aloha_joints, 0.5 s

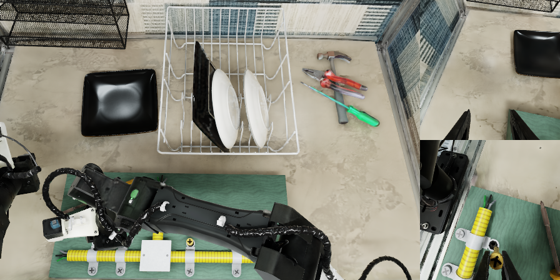R joints 68 125 105 -39 -20 -31, 152 218 110, -15 57 -81, 97 24 -1, 14. L joints 13 53 39 -26 3 1, 296 364 174, 74 12 -66, 17 -99 1, 43. Camera 14 -6 881, 42 -3 -91, -3 -100 2
[0.222, 0.934, 0.683, -0.453, 0.049, 0.025, 0.47, 1.189, 2.188, 1.838, -0.688, -0.353, -0.539, 0.15]

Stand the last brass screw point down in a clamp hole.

[0.222, 0.934, 0.683, -0.453, 0.049, 0.025, 0.48, 1.188, 2.194, 1.848, -0.702, -0.370, -0.542, 0.00]
